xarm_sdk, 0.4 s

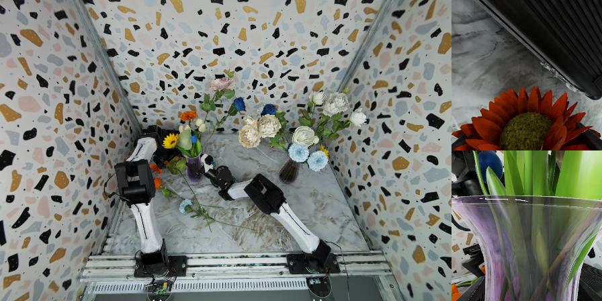R 431 202 149, 53 78 33, 82 -57 1, 75. L 470 325 85, 26 -23 -94, 55 -76 34, 79. Camera -130 61 881, 64 -2 -76, -2 -100 1
right.set_servo_cartesian([430.9, 201.7, 149.1, 1.3, -70.5, -125.8])
right.set_gripper_position(686)
left.set_servo_cartesian([470.5, 325.5, 85.2, 159.8, -4.0, 37.6])
left.set_gripper_position(724)

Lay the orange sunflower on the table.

right.set_servo_cartesian([430.9, 201.5, 149.2, 1.6, -70.5, -126.1])
right.set_gripper_position(632)
left.set_servo_cartesian([463.0, 325.0, 58.9, 160.9, -1.8, 38.8])
left.set_gripper_position(680)
